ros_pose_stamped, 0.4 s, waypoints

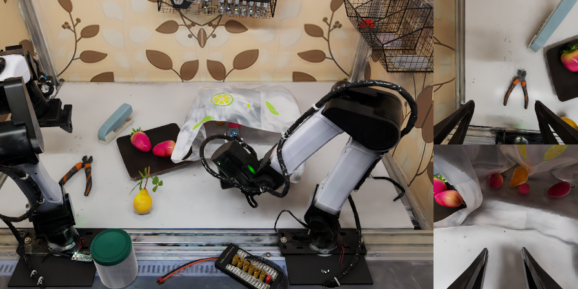R 213 -97 52, 83 20 -52, 24 -97 2, 50. L 252 381 151, 32 2 -95, 7 -100 0, 92. Camera -521 -55 756, 76 0 -65, 0 -100 0
right_pose: {position: {x: 0.2134, y: -0.0965, z: 0.0519}, orientation: {x: -0.865, y: -0.112, z: -0.486, w: 0.050}}
right_gripper: {position: 0.0497}
left_pose: {position: {x: 0.2522, y: 0.3813, z: 0.1515}, orientation: {x: -0.986, y: -0.036, z: -0.164, w: 0.005}}
left_gripper: {position: 0.0922}

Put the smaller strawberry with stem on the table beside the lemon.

right_pose: {position: {x: 0.2752, y: -0.0870, z: 0.0720}, orientation: {x: -0.835, y: -0.224, z: -0.487, w: 0.125}}
right_gripper: {position: 0.0382}
left_pose: {position: {x: 0.2522, y: 0.3814, z: 0.1513}, orientation: {x: -0.986, y: -0.037, z: -0.164, w: 0.005}}
